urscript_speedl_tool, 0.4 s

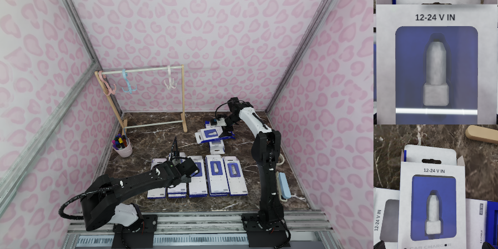R 202 772 608, -48 87 10, -18 -21 96, 97. L -51 787 319, -2 90 44, 100 1 4, 89. Camera 876, 0 77 64, 100 0 0

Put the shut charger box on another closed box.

speedl(in_tool([0.000, 0.000, 0.000, 0.00, 0.00, 0.00]), a=5) # right
rq_move(0) # right
speedl(in_tool([-0.025, -0.001, 0.048, 0.00, -0.01, -0.01]), a=5) # left
rq_move(29) # left
